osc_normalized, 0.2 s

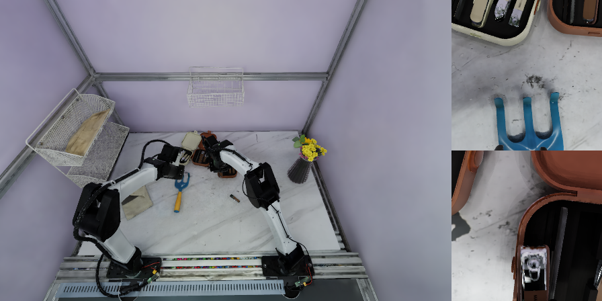R 436 -31 43, 25 3 -97, 15 -99 1, 17. L 392 175 83, 46 -7 -89, -15 -99 0, 24. Camera -119 -56 883, 63 -1 -78, -1 -100 0

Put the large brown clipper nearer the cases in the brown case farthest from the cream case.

[0.018, -0.036, -0.017, -0.009, -0.012, -0.096, 1.00, 0.000, 0.000, 0.000, 0.000, 0.000, 0.000, 0.51]
